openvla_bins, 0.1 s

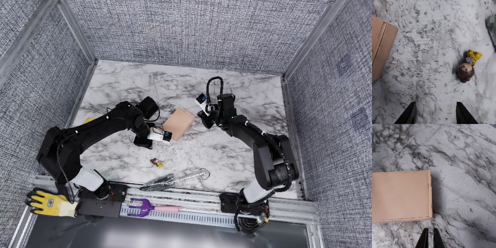R 66 -46 942, -60 -15 79, 65 -67 36, 6. L -151 82 880, 21 53 82, -19 85 -50, 45. Camera 915, 2 -46 -89

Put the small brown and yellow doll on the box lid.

139 129 128 127 130 125 32 129 136 125 132 129 140 138
